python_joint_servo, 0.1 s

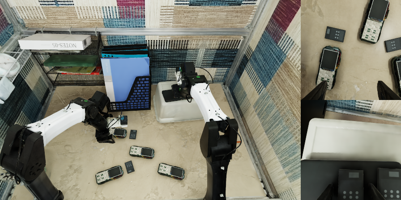R joints 12 125 119 -50 -1 -2, 544 -183 175, 53 14 -83, 26 -97 0, 51. L joints -21 99 75 -54 19 57, 315 129 111, 5 -37 -93, -98 -18 2, 74. Camera -101 -67 879, 64 3 -77, 6 -100 1
right.servo_j([0.214, 2.177, 2.082, -0.877, -0.026, -0.039])
right.gripper.move(0.051)
left.servo_j([-0.358, 1.721, 1.303, -0.948, 0.334, 0.998])
left.gripper.move(0.074)

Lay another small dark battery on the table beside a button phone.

right.servo_j([0.212, 2.157, 2.059, -0.857, -0.029, -0.039])
right.gripper.move(0.052)
left.servo_j([-0.277, 1.564, 1.203, -0.931, 0.420, 0.996])
left.gripper.move(0.075)
